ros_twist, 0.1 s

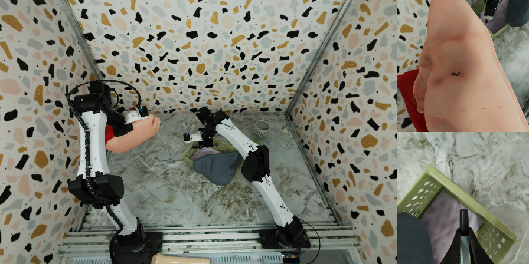R 426 39 92, 6 33 -94, 99 12 10, 14. L 371 324 309, 41 -25 -88, -88 -36 -31, 4. Camera -125 62 875, 64 -2 -77, -2 -100 0

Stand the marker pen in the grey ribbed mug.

right_twist: {linear: {x: 0.002, y: -0.003, z: 0.010}, angular: {x: 0.03, y: 0.01, z: 0.00}}
right_gripper: {position: 0.000}
left_twist: {linear: {x: 0.000, y: 0.000, z: 0.000}, angular: {x: 0.00, y: 0.00, z: 0.00}}
left_gripper: {position: 0.000}
